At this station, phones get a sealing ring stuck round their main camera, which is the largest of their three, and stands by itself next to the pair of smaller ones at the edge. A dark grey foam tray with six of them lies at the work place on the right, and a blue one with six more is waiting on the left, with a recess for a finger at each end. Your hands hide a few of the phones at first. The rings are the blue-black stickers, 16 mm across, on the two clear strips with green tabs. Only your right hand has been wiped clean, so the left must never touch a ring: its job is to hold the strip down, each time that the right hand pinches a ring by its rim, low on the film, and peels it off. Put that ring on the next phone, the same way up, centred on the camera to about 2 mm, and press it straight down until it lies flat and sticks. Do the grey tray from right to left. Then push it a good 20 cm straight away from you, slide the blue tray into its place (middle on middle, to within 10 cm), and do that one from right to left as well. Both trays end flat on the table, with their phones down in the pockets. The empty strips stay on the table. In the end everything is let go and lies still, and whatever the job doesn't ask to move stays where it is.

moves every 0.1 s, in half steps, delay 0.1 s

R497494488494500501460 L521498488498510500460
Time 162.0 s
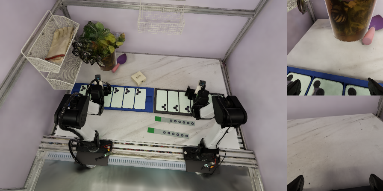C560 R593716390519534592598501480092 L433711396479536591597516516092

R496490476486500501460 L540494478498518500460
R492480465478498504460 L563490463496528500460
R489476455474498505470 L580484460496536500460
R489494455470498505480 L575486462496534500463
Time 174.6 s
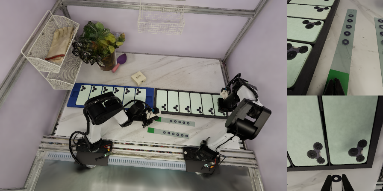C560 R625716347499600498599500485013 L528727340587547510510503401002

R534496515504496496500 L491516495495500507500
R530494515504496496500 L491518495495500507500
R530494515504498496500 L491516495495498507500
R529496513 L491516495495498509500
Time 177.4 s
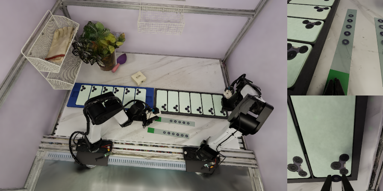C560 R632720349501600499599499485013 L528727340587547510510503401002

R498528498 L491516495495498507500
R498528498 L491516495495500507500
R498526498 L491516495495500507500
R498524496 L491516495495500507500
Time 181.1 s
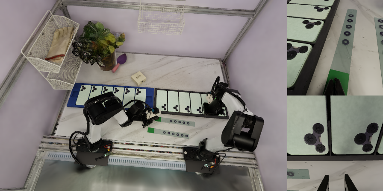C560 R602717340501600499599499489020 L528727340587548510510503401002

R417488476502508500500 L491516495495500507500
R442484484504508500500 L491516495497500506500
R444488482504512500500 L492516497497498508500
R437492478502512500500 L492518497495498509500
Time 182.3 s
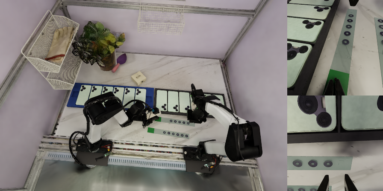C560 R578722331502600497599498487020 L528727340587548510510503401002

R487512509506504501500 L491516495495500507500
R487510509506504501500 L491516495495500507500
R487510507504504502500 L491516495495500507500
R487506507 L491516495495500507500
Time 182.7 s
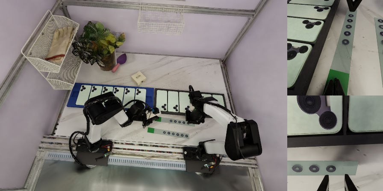C560 R577725331502600498599498487020 L528727340587548510510503401002

R491502507 L491516495495500507500
R493498509 L491516495495500507500
R495496509 L492516497497498508500
R495496507 L492518497495498509500
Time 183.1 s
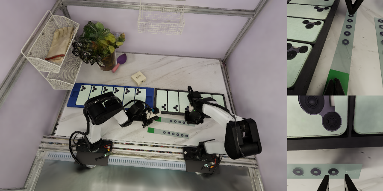C560 R576726332502600498599498487020 L528727340587548510510503401002

R494494505 L491516495495500507500
R494494505 L491516495495500507500
R496494504 L491516495495500507500
R498494504 L491516495495500507500
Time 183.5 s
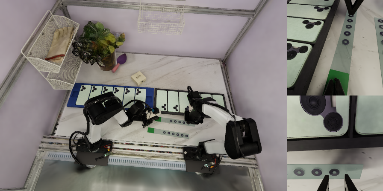C560 R576726332501600498599498486020 L528727340587548510510503401002

R499494506 L491516495495500507500
R499494506 L491518495495500509500
R499494506 L491518495497500508500
R499494506 L492516497497498506500
R499496506 L491516495495500507500
R499496506 L491516495495500507500
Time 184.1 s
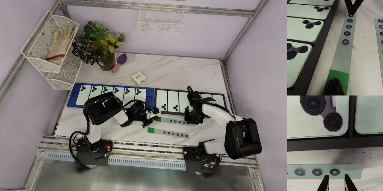C560 R576726332501600499599499485020 L528727340587548510510503401002

R499496506 L491516495495500507500
R500498504 L491516495495500507500
L491516495495500507500
L492516497497498508500
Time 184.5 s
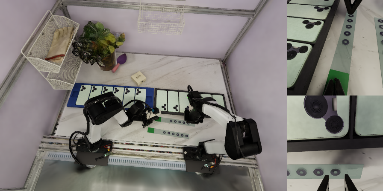C560 R576725332501600499599499485020 L528727340587548510510503401002

L492516497497498506500
R500506498 L491516495495500507500
R500510498 L491516495495500507500
R500516498 L491516495495500507500
R500522496 L491516495495500507500
R501524492 L491516495495500507500
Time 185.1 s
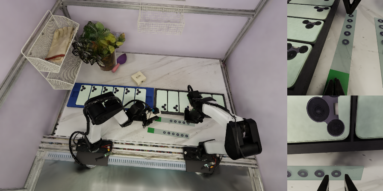C560 R575725334501600502599500485020 L528727340587548510510503401002

R501526486 L491516495497500506500
R502526484494500499500 L492516497497498506500
R502524484494500499500 L492516497497498508500
R503520486494500497500 L491516495495500507500
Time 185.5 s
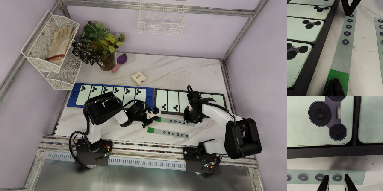C560 R575727334500600503599500486020 L528727340587547510510503401002

R503518486494500497500 L491516495495500507500
R502518484494500497500 L491516495495500507500
R505516485494502499500 L491516495495500507500
R505514485494500499500 L491516495495500507500
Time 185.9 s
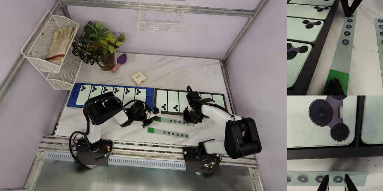C560 R575728333501600502599500486020 L528727340587547510510503401002

R503508492 L491516495495500507500
R504504496 L492516497497498508500
R504504496 L492518497495498509500
R502504496 L491516495495500507500
R502504496 L491516495495500507500
R502504496 L491516495495500507500
R502504496498500498488 L491516495495500507500
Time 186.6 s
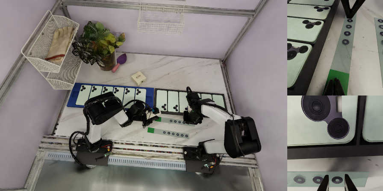C560 R575728333501600501599499486020 L528727340587547510510503401002

R502504496498500498488 L491516495495500507500
R500504496498500500495 L491518495495500509500
R500504496 L492516497497500508500
R500504496 L492516497497498508500
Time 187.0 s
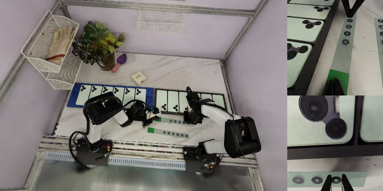C560 R575728333502600501599498486013 L528727340587548510510503401002

R500504496 L491518495495498507500
R500500498498500500504 L491516495495500507500
R498494500 L491516495495500507500
R498482500 L491516495495500507500
R498468500 L491516495495500507500
R509428507 L491518495495500507500
R518390514 L491516495495500507500
R541396526 L491516495497500506500
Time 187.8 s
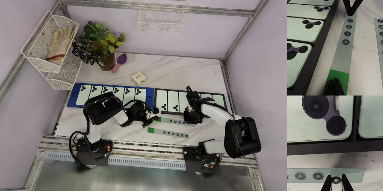C560 R576722334502600500599498485013 L528727339587547510510503400002

R563424528 L492516497497498508500
R572458517494496499500 L492518497497498508500
R572474521494492501500 L491516495495500507500
R574478533498490500500 L491516495495500507500
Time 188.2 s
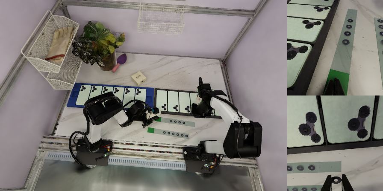C560 R587715339502600500598498481013 L528727339587547510510503400002

R575480541502490500500 L491516495495500507500
R575480545502488500500 L491516495497500506500
R573480545504488500500 L491516495497500506500
R569480543504488500500 L492516497497500506500
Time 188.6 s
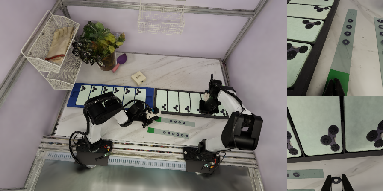C560 R599715344501600498598499482013 L528727339587547510510503400002

R552482535506490499500 L491516495495500507500
R541488530506490499500 L491516495495500507500
R535494527506492499500 L492518497497498508500
R533496529506494499500 L492516497497498508500
